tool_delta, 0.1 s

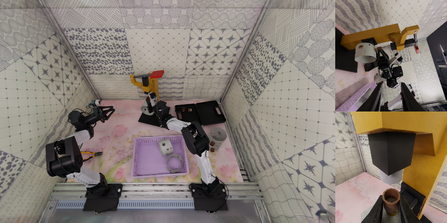R -130 667 647, -58 3 82, 82 0 58, 27. L -345 615 517, 82 -7 56, 5 -98 -19, 32. Camera 895, 0 78 63, 100 -1 0

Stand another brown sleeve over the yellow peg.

R499500500500499500521 L500500500500500500499
